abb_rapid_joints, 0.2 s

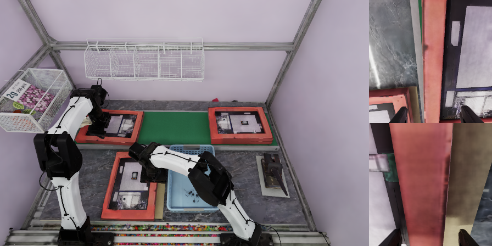R joints 56 128 101 -61 -3 56, 238 68 30, 0 7 -100, 0 -100 -7, 56. L joints -1 123 116 -78 -6 -88, 438 317 129, 8 9 -99, 100 -5 7, 57. Camera -108 -61 873, 63 0 -78, 0 -100 1
T_ROB_R: MoveAbsJ [56.3,127.8,101.3,-60.6,-2.9,56.1], vmax, fine, tool0;
T_ROB_R: g_MoveTo 56.1;
T_ROB_L: MoveAbsJ [-0.9,122.7,116.1,-78.1,-6.1,-87.9], vmax, fine, tool0;
T_ROB_L: g_MoveTo 56.6;

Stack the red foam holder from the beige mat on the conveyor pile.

T_ROB_R: MoveAbsJ [56.4,128.2,102.1,-60.8,-3.4,56.2], vmax, fine, tool0;
T_ROB_R: g_MoveTo 14.0;
T_ROB_L: g_MoveTo 57.4;
